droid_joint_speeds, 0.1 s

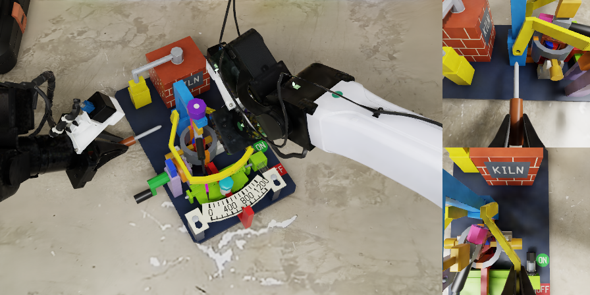R joints 38 107 82 -36 6 9, 365 -25 104, 42 23 -88, 47 -88 0, 6. L joints -4 96 43 2 42 41, 353 165 60, 40 -71 -58, -87 -48 -1, 13. Camera 11 17 709, 46 -3 -89, -3 -100 2

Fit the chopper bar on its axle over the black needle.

[0.00, 0.00, 0.00, 0.00, 0.00, 0.00, 1.00, -0.07, 0.04, 0.08, -0.04, -0.07, -0.03, 1.00]
